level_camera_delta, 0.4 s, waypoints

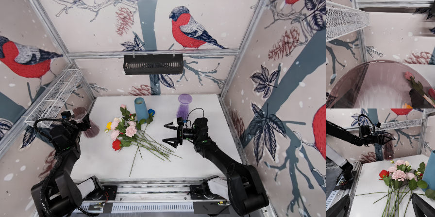R 0 630 356, -99 5 10, 10 13 99, 93. L -500 624 471, -8 8 99, 100 0 8, 81. Camera 871, -2 77 64, 100 2 0

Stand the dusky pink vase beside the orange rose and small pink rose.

R500500500500500499501 L502501493520504511476
